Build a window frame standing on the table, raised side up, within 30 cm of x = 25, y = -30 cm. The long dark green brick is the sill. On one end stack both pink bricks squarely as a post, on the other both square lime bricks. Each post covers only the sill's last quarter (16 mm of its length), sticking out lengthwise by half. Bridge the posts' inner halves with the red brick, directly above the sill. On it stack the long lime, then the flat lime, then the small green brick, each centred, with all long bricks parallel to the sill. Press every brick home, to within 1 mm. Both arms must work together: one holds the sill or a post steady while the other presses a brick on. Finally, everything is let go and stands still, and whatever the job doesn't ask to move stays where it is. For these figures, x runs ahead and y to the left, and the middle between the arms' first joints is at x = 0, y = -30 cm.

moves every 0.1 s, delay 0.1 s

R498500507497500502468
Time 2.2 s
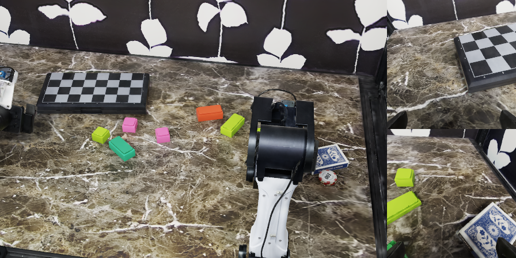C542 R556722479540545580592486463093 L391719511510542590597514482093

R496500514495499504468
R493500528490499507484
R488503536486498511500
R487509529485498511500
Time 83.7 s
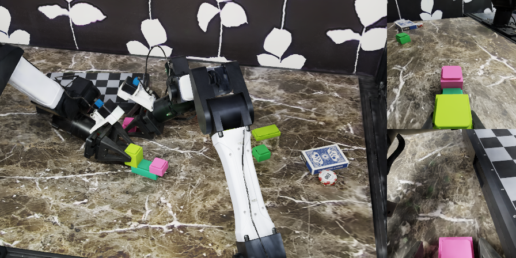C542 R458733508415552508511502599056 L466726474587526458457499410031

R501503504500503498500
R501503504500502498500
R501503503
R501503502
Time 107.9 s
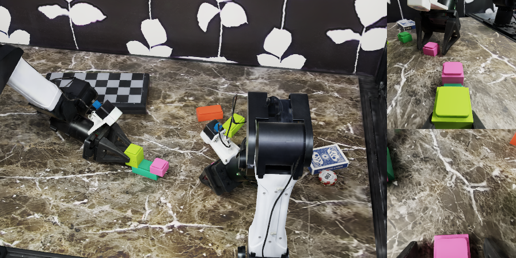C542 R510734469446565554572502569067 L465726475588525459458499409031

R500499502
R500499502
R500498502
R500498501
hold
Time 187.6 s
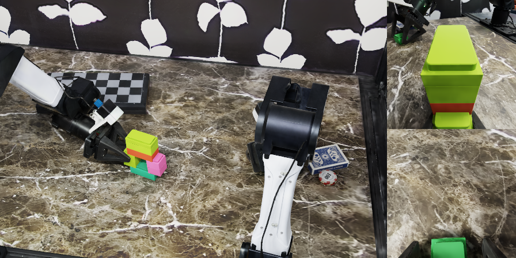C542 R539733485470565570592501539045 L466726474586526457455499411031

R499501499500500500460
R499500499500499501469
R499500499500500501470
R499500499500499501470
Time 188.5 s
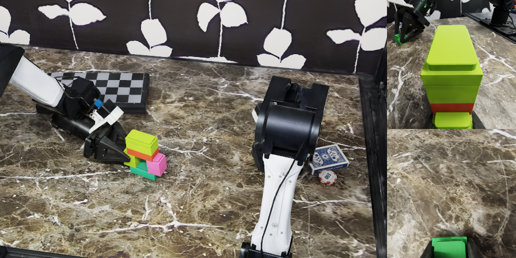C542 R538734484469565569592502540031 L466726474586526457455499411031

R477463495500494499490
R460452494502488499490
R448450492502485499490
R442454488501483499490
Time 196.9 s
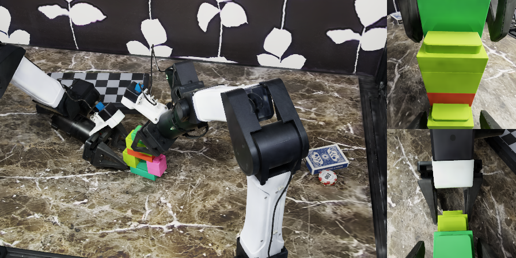C542 R470709470434568530545504589063 L464728474585529456455496411062

R518470493503499502500 L470476517501500496500
R519472491 L469478515500500497500
R520476487 L474482507499501498517
R519481485500497501500 L481485499498503498517
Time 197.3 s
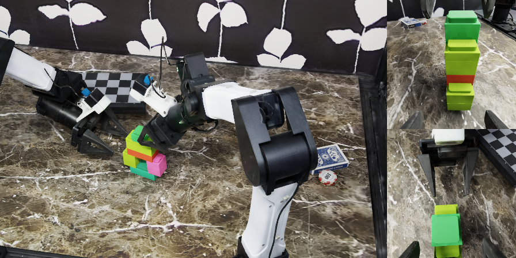C542 R476703469434567534547502588063 L456721481587529459457500410071

R519483485500497502500 L486487498498503498509
R516485485500497502500 L489488499
R512489486499496502500 L490490501
R507493487499496501500 L492492501
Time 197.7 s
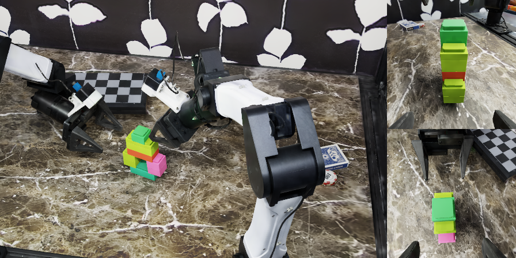C542 R483698467434566535547501588063 L453719481586527456455499411080

R506495488499496501516 L495494501
R506493489499497502516 L497496501
R507492490500497502508 L498497501
R507492490500498502500 L498497502
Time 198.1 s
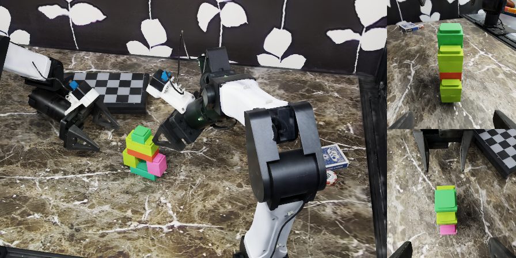C542 R485698465434567534547501589079 L452718480585527456454499411080

R506493490500497502500 L498497502
R504494490500497502500 L499498502
R502495491499497502500 L499498502
R500496492499497502500
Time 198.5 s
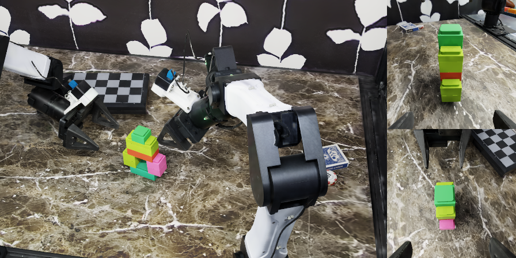C542 R487696464434567534546501589079 L451717481586527456454499411080

R499496493499498502500
R499496495
R499495495
R499495495
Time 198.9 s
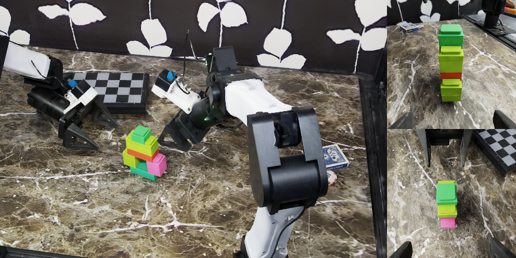C542 R487697464433567533546502589079 L451717481586527456454499411080

R499496496
R500498497
hold
hold
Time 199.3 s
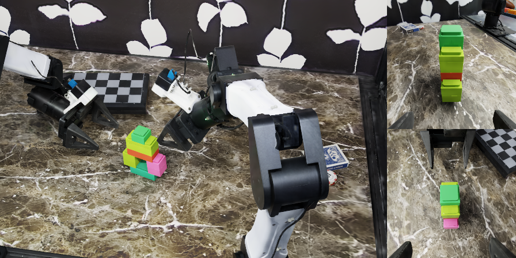C542 R487695463432566532545502589079 L451717481586526456454499411080

hold
hold
R500506500501500502486 L504503498500500500485
R500511500503500505486 L508505496500500500485
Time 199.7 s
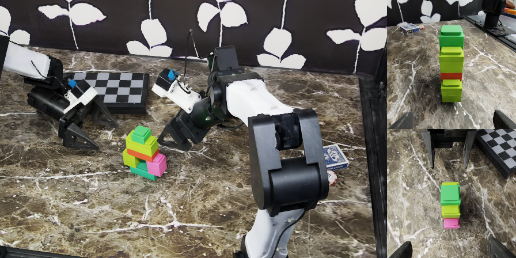C542 R487696462432566532544503590073 L451717481586526456454499411073

R499523502506500511492 L512508494500500500492
R497528505510500517500 L515510491
R496531509514500521500 L518510490
R493527513517499524500 L520508491
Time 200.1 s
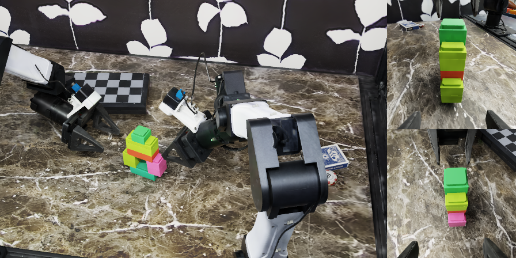C542 R488709459425557533545507589066 L454721479586526455455496411065

R491522518519499524500 L520505493503500499500
R490516519519499523500 L520502495504499498500
R491500519519499517500 L516497499505499498500
R488491520518500513500 L515495499506499497500
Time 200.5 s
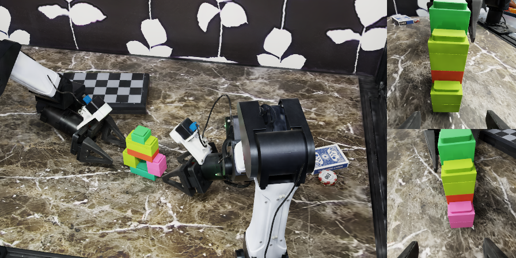C542 R487724459416539537544510589066 L459726475585526455455493411065

R486488520516500509500 L515494500506499497500
R487495515511500507500 L513494498505500497500
R487501510506500504500 L513493498505500497500
R488501509504501503500 L511492499505500497500
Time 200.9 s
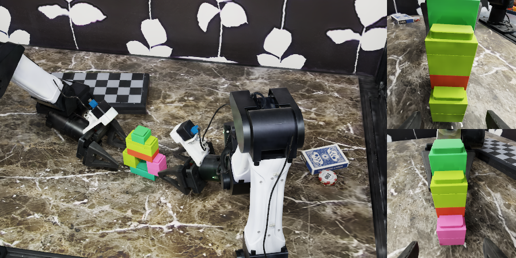C542 R484722464413529541543502590066 L462728475585526455455494411065

R489502508503501502500 L509493498505500497500
R491504509 L509491499505500497500
R492505510501503500500 L509491499505500497500
R492504512502503500500 L507490499505501497500
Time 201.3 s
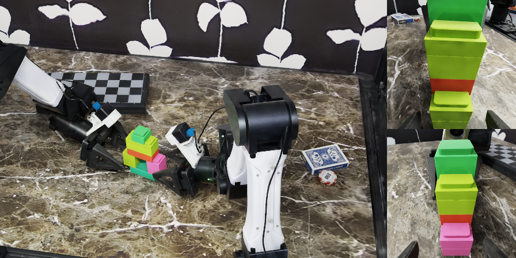C542 R481724464412527539541502591066 L464729475586526456456494411065

R492505513502503500500 L505489499505501498500
R494505512501504500500 L504489499505501498500
R497503510501504500500 L504489499505500498500
R498501509501504500500 L504489499505500498500
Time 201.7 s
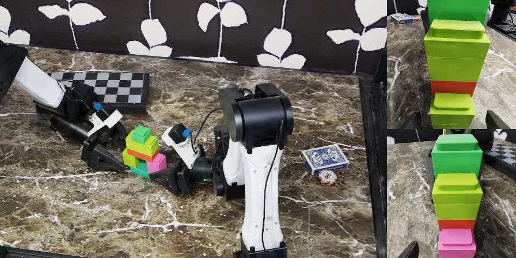C542 R479725465412526539541502591066 L464729474586526456456495411065

R499501508501503500500 L503491499504500498500
R499502508500503499500 L503494501503500499500
R499503507500503499500
R499503506 L500502500
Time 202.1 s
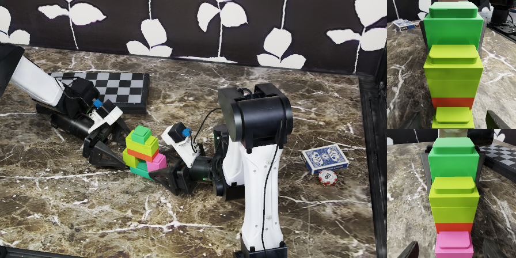C542 R479724466412526541542501591066 L465726475586526457455499411065

R499503503 L499502499
R500501502 L499502499
R500499502
hold
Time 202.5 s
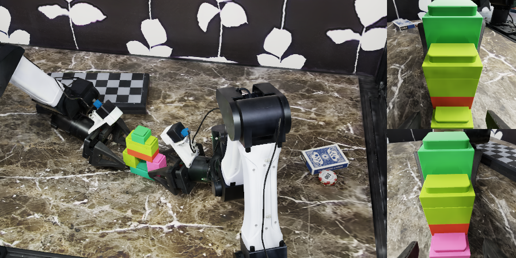C542 R479725467413527542544501590066 L465726474586526457455499411065

hold
hold
hold
R500500499500500500460 L500501500500500500460
R500500499500500500460 L500501500500500500460
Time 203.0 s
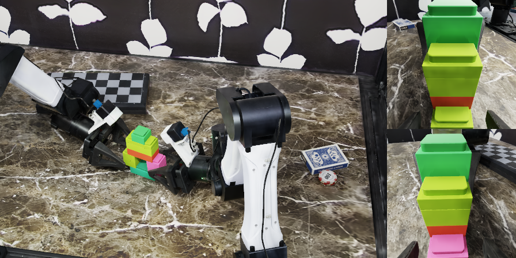C542 R479725467413527542544501590046 L465726474586526457455499411046

R500500499500500500460 L500501500500500500460
R500500499500500500469 L500501500500500500470
R500500499500500500470 L500501500500500500470
R500500499500500500470 L500501500500500500470
